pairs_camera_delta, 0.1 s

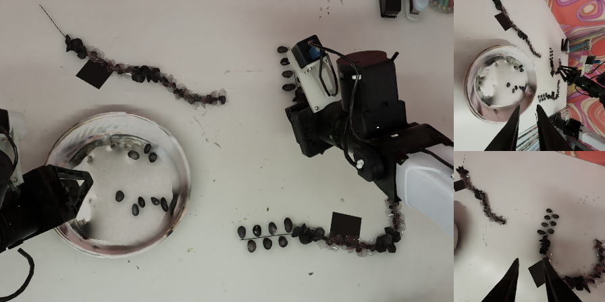R 109 -62 865, -37 -26 89, 87 -43 24, 35. L -182 39 720, 46 -28 84, 77 -34 -54, 23. Camera 853, 7 -35 -94

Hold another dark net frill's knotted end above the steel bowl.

R: position x=+17 y=+3 z=+4 rotation rx=+0.9 ry=+0.6 rz=+1.8 grip=+1 | L: position x=+0 y=+0 z=+0 rotation rx=+0.1 ry=+0.0 rz=+0.1 grip=+1
